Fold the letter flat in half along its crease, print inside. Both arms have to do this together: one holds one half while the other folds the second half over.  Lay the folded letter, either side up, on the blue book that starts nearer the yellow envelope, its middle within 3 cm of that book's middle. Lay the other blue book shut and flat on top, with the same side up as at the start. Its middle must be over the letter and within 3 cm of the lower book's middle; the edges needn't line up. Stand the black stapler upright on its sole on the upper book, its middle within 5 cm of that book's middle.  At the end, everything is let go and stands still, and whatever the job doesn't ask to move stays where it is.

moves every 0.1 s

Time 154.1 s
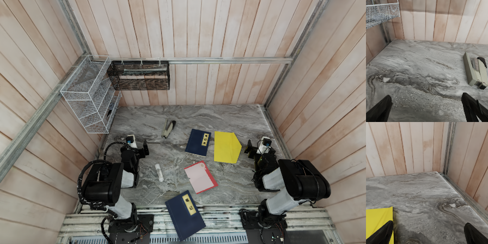C550 R605693371524512596597502475093 L434695376491522597599495510093

R493502499499494499460 L504500497499500500460
R486503497498489497460 L509501493498500500460
R477505495496482496460 L518501486497500500460
R472504495496477495460 L526499481497500500460
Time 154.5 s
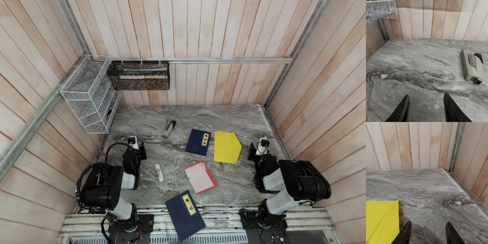C550 R601695370515516598599500485036 L438695373493525597600496508035

R469501495497475494460 L530500476495499499460
R467502495497474494473 L530502473494497499474
R471503495497478495491 L520505478493495499491
R472504494497478495500 L518510477492494500500
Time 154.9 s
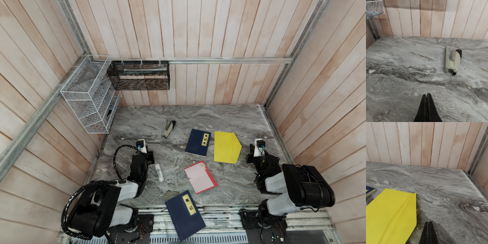C550 R594696369494519598600495507000 L450693366496527596600495505000

R472504493497478495500 L518513475490493500500
R475503494498481496500 L518511477492494500500
R474502494497479496500 L517509475492494500500
R473502494497478495500 L517510474491493501500
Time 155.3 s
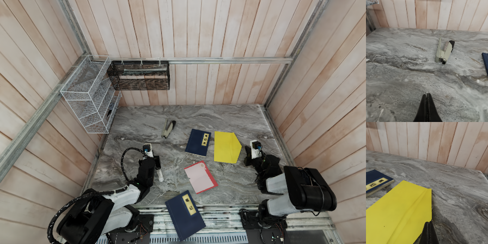C550 R587698367477524594596492525000 L459695359496534594600496505000

R477500496498481496500 L515507478493494501500
R474498498499479496500 L517503479493493501500
R474499498498478496500 L519501480494492500500
R477497498499481496500 L519497482496493500500
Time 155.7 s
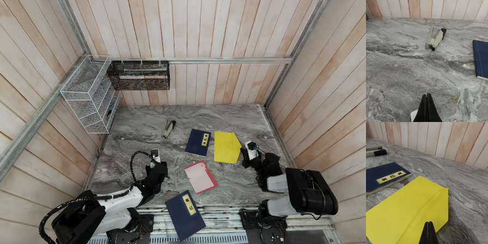C550 R581700365461529587590490543000 L469697351497540591600497504000

R476497497499480496500 L517498480495492500500
R474499495499478495500 L517501478494491501500
R477498496499481496500 L515501480495492502500
R476499495498479496500 L516501479495492502500
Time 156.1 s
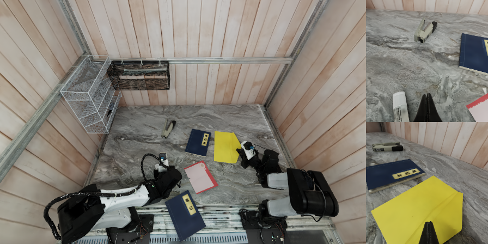C550 R576701365449532580582488556000 L478697345498545589600495505000

R473501494497478496500 L515502476495492503500
R475499495498480497500 L513500479496493503500
R473501493497478497500 L514499478496493503500
R471505490495477497500 L514500477496493503500
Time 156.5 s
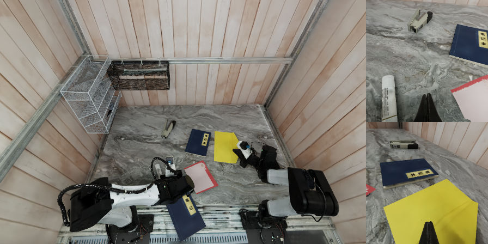C550 R570701364438536570571486569000 L486698339496551586600495508000

R474505491495479497500 L513499479497494504500
R473505489495478497500 L514499478497494503500
R472507487494477497500 L513500477497494504500
R475506488494479498500 L512499480498495505500
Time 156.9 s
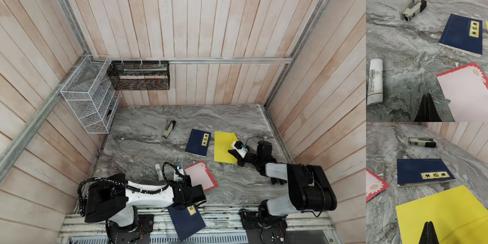C550 R563702363427542554554485583000 L497700330495557582599494510000

R474506487494478498500 L514501478498496505500
R473506485493477497500 L515502477497496505500
R475505486494480498500 L513503479496497505500
R474504485494479498500 L515505477495497505500
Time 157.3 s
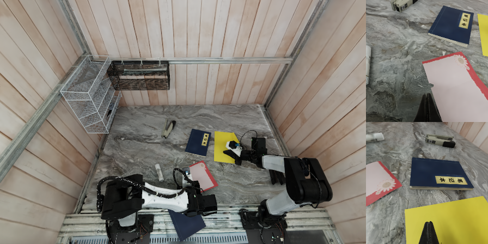C550 R557704362421547539537485592000 L505701324495559580599493512000

R474506483492478498500 L516507475494497505500
R476504485493480499500 L513507478495497506500
R476504484492479499500 L515507476495498506500
R475504480492478498500 L514507475494498507500
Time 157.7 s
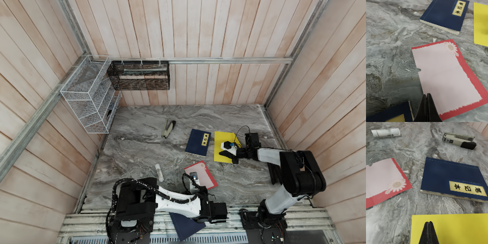C550 R550706361418552523519487597000 L514704317495564577599493513000

R477503482492480499500 L512506478495498507500
R477502481491479499500 L513507477495498507500
R479503480490480499500 L510507478495498508500
R478502480490481499500 L511507478495498508500
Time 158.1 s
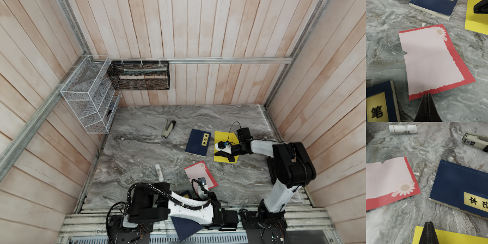C550 R544708361418557506500489599000 L523707310495568573599492514000

R479502478490481499500 L508506480496499508500
R482501478490483499500 L503504484497499508500
R484501481491485500500 L499503487498499509500
R487500482491487500500 L497502489498499509500
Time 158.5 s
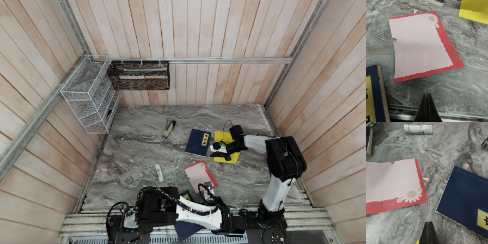C550 R539709359419559492484492598000 L529708306495571570599492515000

R489499483491489500500 L495501491499499509500
R490499484491490499500 L493501492499500509500
R490499484491490499500 L492501493500500509500
R490499484491490499500 L493501493500500509500
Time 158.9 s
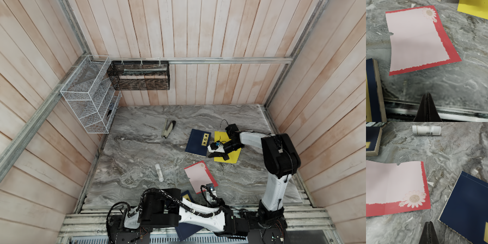C550 R536709358421559484475493597000 L531709304495572569599493515000

R490500484491490498500 L494500493500500509500
R493500484491493498500 L492500495500500509500
R496500485492495498500 L490499496500500509500
R499500486492497499500 L488499498501500509500
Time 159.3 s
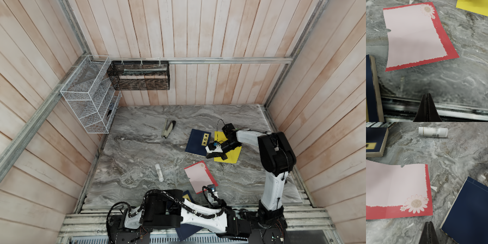C550 R534709357423560478469495595000 L532710303495573568599493515000

R500499489493498499500 L488499498501500508500
R500499490493499499500 L488499498501500508500
R499499490493499499500 L488499498501500508500
R499499491493499499500 L489499498501500508500
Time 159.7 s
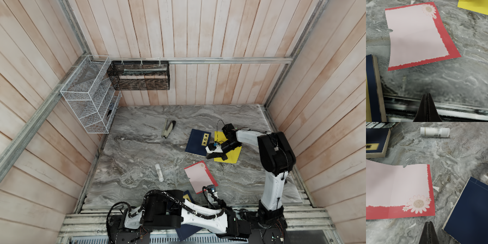C550 R534709356423560476469497595000 L531710302493573568599495516000

R499499492494499499500 L491498499501500507500
R500499494496500500500 L492498500501500505500
R500499496 L494498501501500503500
R500499498 L497499501
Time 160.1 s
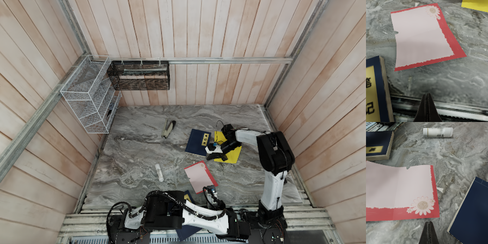C550 R534710355424559474468501595000 L530709302490572568599499516000

hold
hold
hold
hold
hold
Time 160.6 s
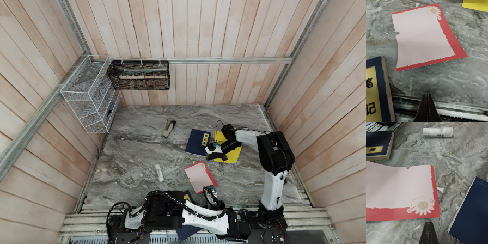C550 R534710354424559474468501595000 L529709302489572569599500516000

R494503498 L499502501
R489506497 L498504502
R483510497501502501500 L496506503500501500500
R481512498501503501500 L495508504
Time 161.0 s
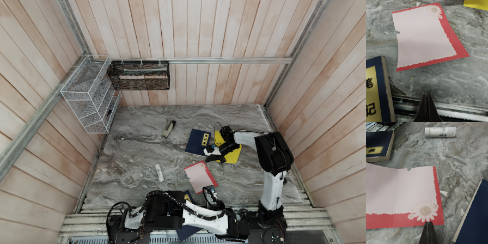C550 R531711352424559473468502595000 L529710302489572569599501516000

R485509501501503501500 L496506504
R490505506502503501500 L498504505
R493505508502503501500 L498504506
R496508506 L497505507500502499500
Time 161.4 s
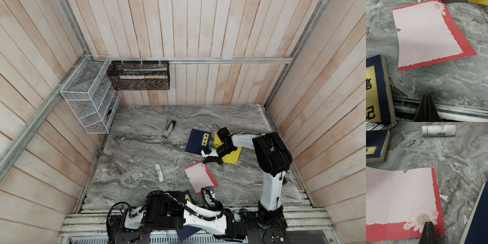C550 R528714352423559475470502595000 L527713302488572569599501515000

R497510504 L496505507
R499511503 L497504507500502498500
R501513502 L498502508500502497500
R501510501 L501498508500501496500
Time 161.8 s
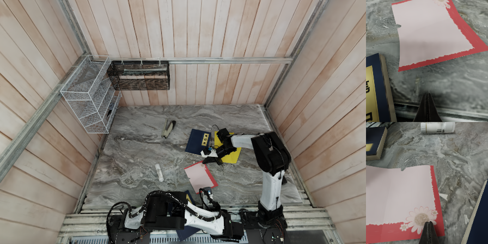C550 R528716352423559475470501595000 L525717303488572569599503514000

R503509502 L501497508500501496500
R504509503 L501496508501501496500
R504508504 L500496507501501497500
R503508503 L500495507
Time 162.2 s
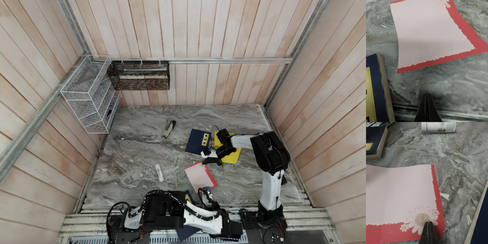C550 R528717352423558475470502595000 L525717303490572569599502513000

R503508502 L501495507
R503508502 L501495506
R503508502 L501495506
R503508502 L501495506
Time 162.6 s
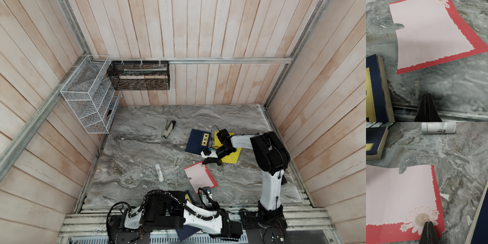C550 R528717352422558475470501595000 L525717303490572569599502513000

R503507502 L500495506
R503507502 L501495504
R503507502501500497500 L501496502
R503507502501500497500 L501498501
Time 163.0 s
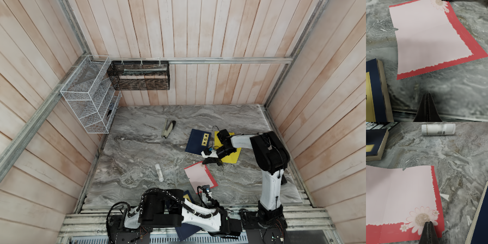C550 R528717352421556474470502595000 L525716305491572569599500513000

R503507501501500497500
R503507501501500496500
R503507501501500496500
R503507501501500496500
R503506501501500497500
R503506501501500497500
R503505501501500497500
R503506501500500497500
R502506501500500497500
R502506501500501497500
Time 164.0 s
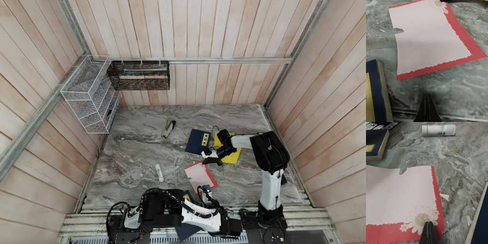C550 R528717352421556474469501595000 L525716305492572569599500512000

R502506501501501497500
R503506501501501497500
R503506501501500497500
R503506501501500496500
R503506501500500496500
R503507501500501496500 L497500505
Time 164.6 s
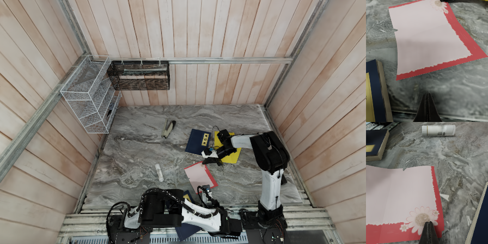C550 R528717352421555474470501595000 L525716305492572569599500512000

R502507501501500496500 L495500510
R502507501501500496500 L493499516
R503507501500500496500 L494499519
R503507501500501496500 L496496518
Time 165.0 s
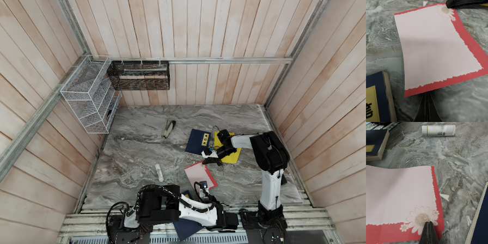C550 R528717352421555474470501595000 L522716310490572569599501514000

R503507501500501496500 L497493517
R502507501501500496500 L498488517499499499500
R503507501501500496500 L498484517498497499500
R503507501500501496500 L496482518496495499500
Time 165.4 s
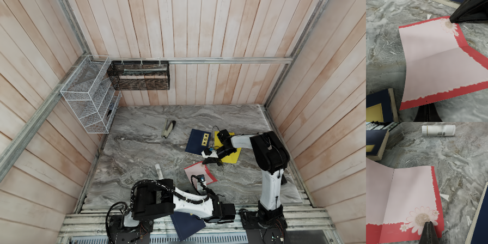C550 R528717352421555474470501595000 L520712316489572568599500517000

R503507501500501496500 L496480518495494499500
R503507501500501496500 L496479519493493499500
R503507501501500496500 L496481519491493498500
R503507501501500496500 L494486520490492498500
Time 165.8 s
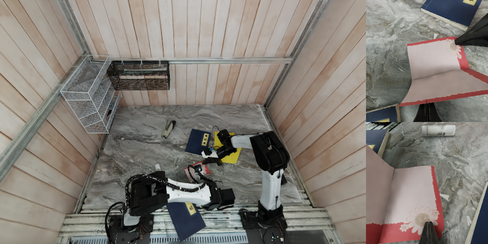C550 R528717352421555474470501595000 L517706324484574565597499526000

R503507501500500496500 L493490521490492498500
R503507501500501496500 L493496521490493498500
R502507501500501496500 L494500521490493498500
R502507501501501496500 L496505520491495497500
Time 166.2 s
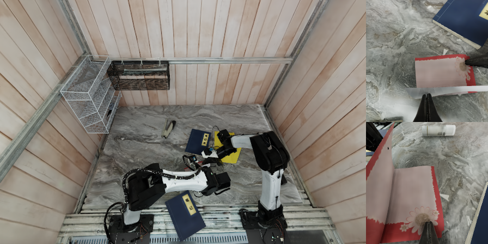C550 R528717352421555474470501595000 L512704332478578559594500535000

R503507501501500496500 L498507519492496496500
R503507501500501496500 L501511517493497496500
R503507501501501496500 L503512515494498495500
R500501501500501496500 L506512509495499496500
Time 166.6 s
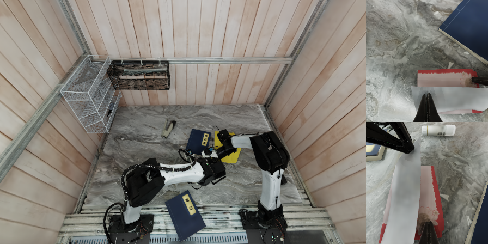C550 R528717352421555474470501595000 L509705339475580554592501540000

R498494500501500496500 L508512504496501497500
R499492501500501496500 L509513500496501498500
R499489502501501496500 L508514500496501498500
R502488504501501496500 L506515500496501498500
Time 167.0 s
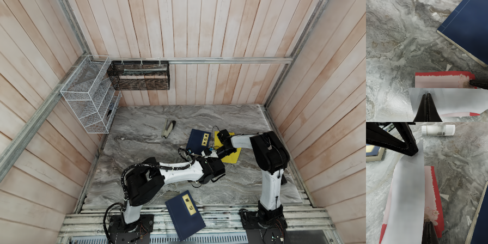C550 R528717352421555474470502595000 L509705341477581554591499540000

R504487504502501497500 L505516501496501499500
R513485507502501497500 L504517500496501499500
R522482510502501498500 L505516499496501499500
R529480511 L504518499496501499500
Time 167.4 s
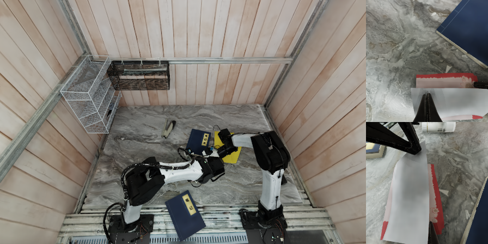C550 R530717352422557474470502595000 L509706342477581554592499540000

R532478512 L504519500496500499500
R519476507 L503521500496500500500
R505476502501497503500 L504522501496500500500
R498477499500497504500 L504522500496501500500
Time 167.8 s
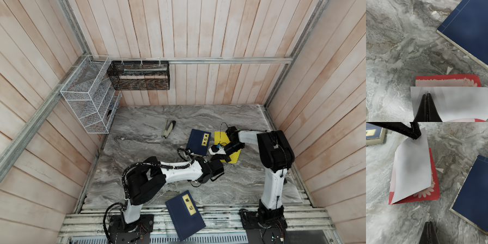C550 R540716356425562477472502596000 L509708342477581554592499540000

R496477499500498505500 L504520499496501499500
R496477501500499506500 L504519499496501499500
R496476502500500506500 L505518498496500499500
R495476503500500506500 L505517498496500499500
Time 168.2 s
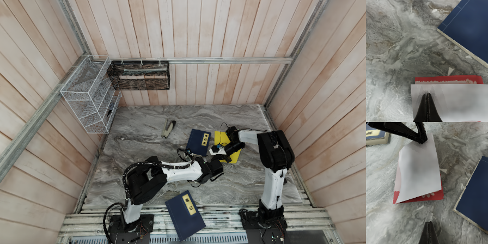C550 R541716355426563475470503595000 L508710343477581554592499540000

R494476503500500506500 L505516498496500499500
R494477504500500506540 L504507496495504501500
R494478503500501506540 L504499493494507503500
R494478503500501506540 L504492484492512505540
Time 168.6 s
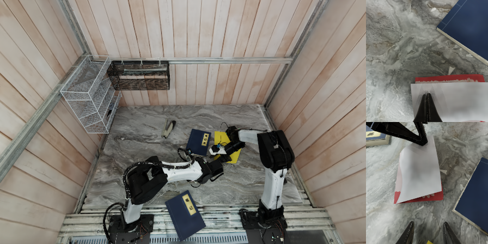C550 R541715355426562474469503595038 L508710343477581554592501538000

R494479503500501506540 L504484476491516507540
R490479500502500501540 L506482465490519507540
R486480497504500497528 L508486454489522507540
R488483496504500497512 L506495463490517506540
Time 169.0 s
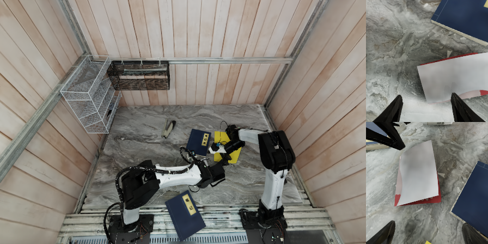C550 R539712356427563475469503595090 L509704334480583553597510520073

R484486493506499491500 L502500461490516507523
R484492491507499485500 L500502459490516509507
R487496492506499486500 L500502464491513507500
R487496491507499484500 L502500459491515507500
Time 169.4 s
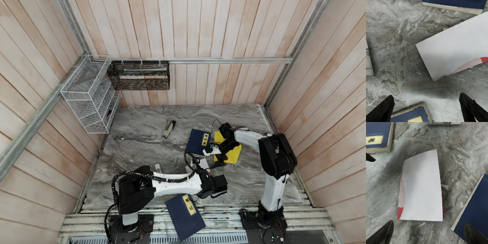C550 R534709352435571475466502594092 L509702324482584551598518505087

R488497493508500482500 L500499458490516508500
R490497496508501485500 L499500464491513507500
R487493496510500485500 L499500460490514507500
R487491498511501483500 L497500458490515509500
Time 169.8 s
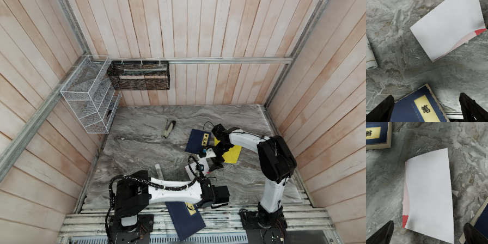C550 R531710348446580475464504593092 L510701315483585550597524491087

R489490501510501486500 L498501464491513507500
R486489498510501485500 L498500459491514508500
R489489498510501484500 L497499460490514508500
R490490499510501486500 L498499464491512508500
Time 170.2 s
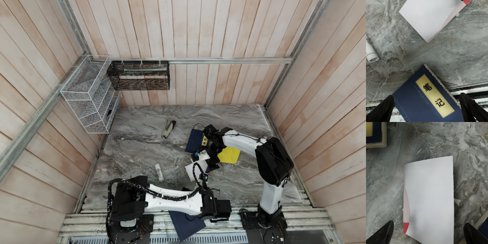C550 R525709346461590480461504592092 L509700303484587548591531473087

R490490498509501487500 L499498465491512507500
R493492500508502488500 L500497470492509506500
R494493500508502489500 L503496471492509505500
R493494500507501491500 L504497473493508504500
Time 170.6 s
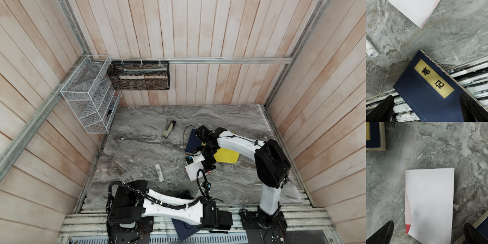C550 R522707345471594485460503592092 L508699296484587546586535464087

R495497500506501492500 L503498477493506503500
R497498502505502494500 L502500482494504503500
R496500502504502494500 L502500483494503503500
R495501501504501494500 L503500483495504502500
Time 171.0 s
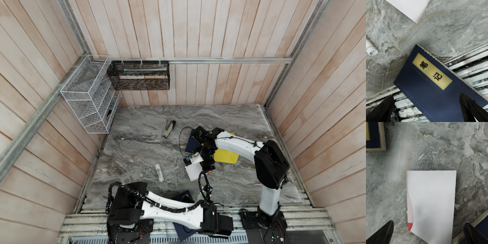C550 R522706344477597488461503592092 L508699292484588545583536458087

R493500500505500494500 L503500481495504502500
R492500500505500493500 L503500481495505503500
R493500500504501494500 L503500483494504503500
R495501502504501495500 L503500486495502502500
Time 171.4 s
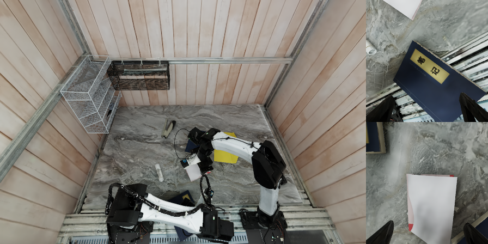C550 R520705343483598489460503591092 L508698290485588544581537454087

R498501502503501497500 L503501488495501502500
R498501503503501498500 L502502489496501502500
R497501503503501499500 L503502490496501501500
R496501504 L503503490496501501500
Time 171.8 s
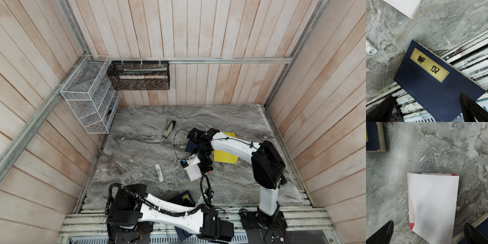C550 R520706342484598490460503592092 L508698289485589544580537453087

R496501503 L503503490496500501500
R496501503 L503502492497500501500
R496500503 L502503495
R497500503 L500503497
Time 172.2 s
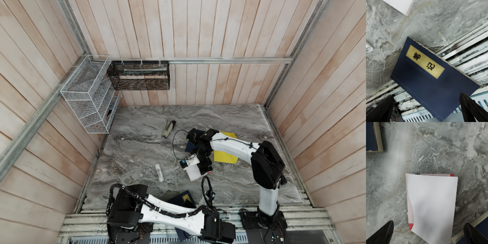C550 R520706343485599492461502592092 L509698287485590541580536452087

R498500503 L499502499
hold
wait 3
R502499493 L500501499499502501500
R505498487 L500502497499504502500
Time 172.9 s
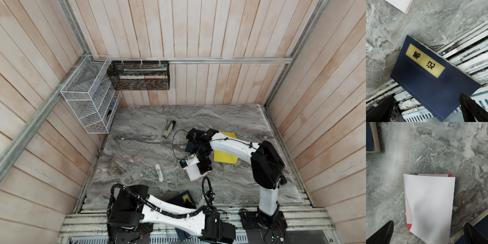C550 R519706343485599492461501592092 L509698287484590541580536452087

R507501482 L500503494497508503500
R510502479 L500504491496510505500
R508504487 L500505489495512506500
R503507496 L500506488495513506500
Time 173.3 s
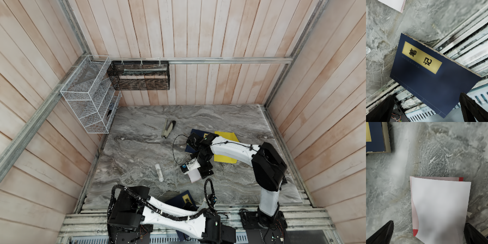C550 R521709338487599490460504592092 L509699285483590540574538445087

R501511501 L501506488495514506500
R501514503 L501506489495514506500
R503515501 L501506489495514506500
R504516500 L501507489494514506500
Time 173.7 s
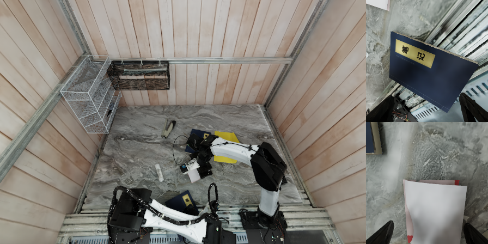C550 R519711340484598493460500592092 L508701281482591538562540433087

R504512503 L502506488494514505500
R503507506 L502506488494514505500
R503504506 L503505491496510503500
R500501508 L503505492496509503500
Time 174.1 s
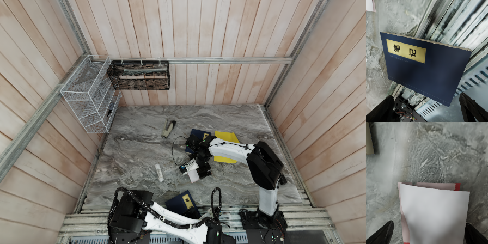C550 R519714340485599492460501592092 L508702278481591536552541425087

R500501509 L504505493496508502500
R501502510 L504505492496508502500
R503503507 L504504493497506501500
R504504504 L504503494497506500500
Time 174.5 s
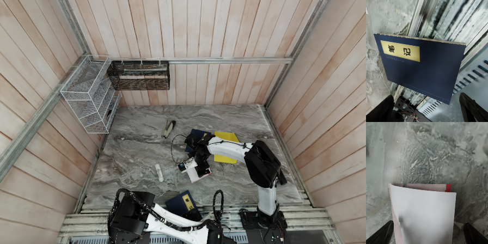C550 R517714343484598493461500592092 L508703276480591535545541420087

R505506501 L504503495497505500500
R504508501 L504503495498505500500
R505508501 L504502496498503500500
R506507500 L504502497
